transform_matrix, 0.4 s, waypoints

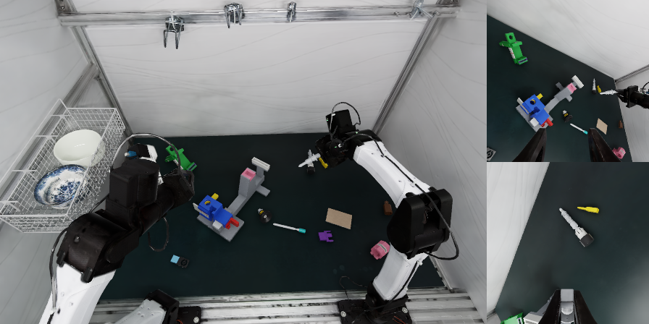R 470 -222 196, 58 2 -82, -71 -49 -51, 11. L 226 214 394, 82 -27 -50, 5 -85 53, 45. Camera -129 82 875, 64 -2 -77, -4 -100 -1
right matrix: 0.409 -0.708 0.576 0.470 -0.874 -0.486 0.024 -0.222 0.263 -0.513 -0.817 0.196; gripper: 0.011
left matrix: 0.564 0.049 0.824 0.226 0.461 -0.847 -0.265 0.214 0.685 0.530 -0.500 0.394; gripper: 0.045

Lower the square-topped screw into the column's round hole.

right matrix: 0.490 -0.504 0.712 0.482 -0.738 -0.674 0.031 -0.175 0.464 -0.541 -0.702 0.248; gripper: 0.000
left matrix: 0.514 0.044 0.857 0.228 0.499 -0.827 -0.257 0.216 0.698 0.560 -0.447 0.411
